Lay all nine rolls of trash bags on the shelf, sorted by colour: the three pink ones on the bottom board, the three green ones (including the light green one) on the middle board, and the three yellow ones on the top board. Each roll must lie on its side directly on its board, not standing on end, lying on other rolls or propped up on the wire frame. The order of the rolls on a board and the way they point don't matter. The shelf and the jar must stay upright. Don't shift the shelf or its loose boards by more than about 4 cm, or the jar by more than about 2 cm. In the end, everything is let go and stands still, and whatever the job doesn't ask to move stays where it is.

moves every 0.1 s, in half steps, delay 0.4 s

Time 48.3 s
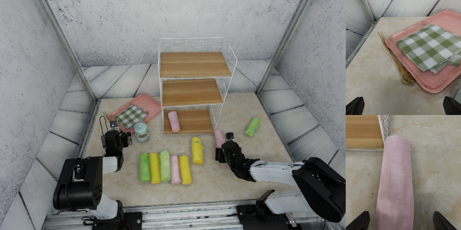C549 R570700363502563577600496501076 L428688377471543585596510527093

R493504514508498504460
R496504506504498502460
R498504504502500500460
R498504502500500500462
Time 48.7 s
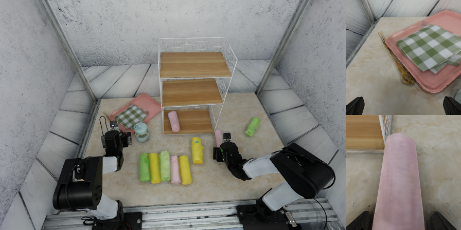C549 R568705368499559580600498503076 L428688377471543585596510527093

R498504502500500500466
R500504502500500500466
R500506502498500500466
R500492494
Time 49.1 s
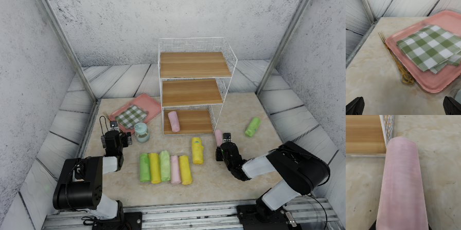C549 R568704369498558582600498503035 L428688377471543585596510527093

R501478486
R501464476
R502452470
R496450458
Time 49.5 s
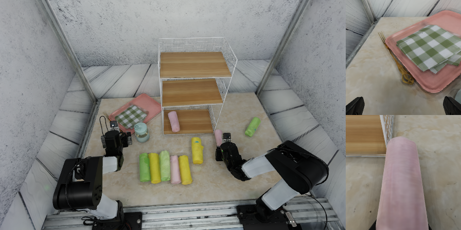C549 R568705369498558582600499503035 L428688377471543585596510527093

R495456448496504498490
R481464447494508496490
R471470454492514496490
R458470472494518496490
